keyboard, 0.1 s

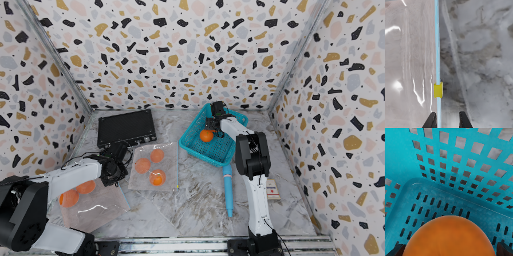R 151 753 646, 5 81 58, 99 1 -11, 82. L -334 765 338, -22 94 26, 80 2 60, 19. Camera 792, 2 77 64, 100 -2 0

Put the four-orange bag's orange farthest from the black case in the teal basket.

-
